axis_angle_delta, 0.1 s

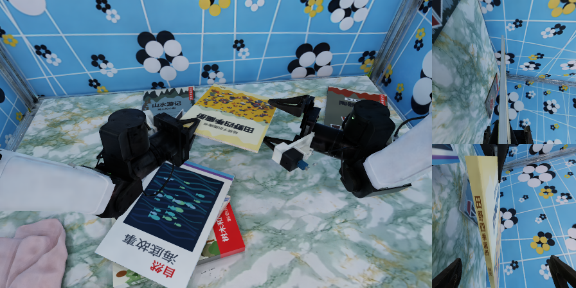R 423 -135 135, 55 84 -2, 18 -10 98, 93. L 437 33 135, 76 -62 -21, 18 -11 98, 6. Camera 21 3 542, 65 -2 -76, -7 -100 -3

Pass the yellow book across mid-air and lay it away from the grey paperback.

right position: 1.0 0.8 -0.4; rotation: 0.41 0.81 -0.41 0.8
left position: 0.2 0.0 2.6; rotation: -0.59 -0.81 0.00 5.1; gripper: 0.0
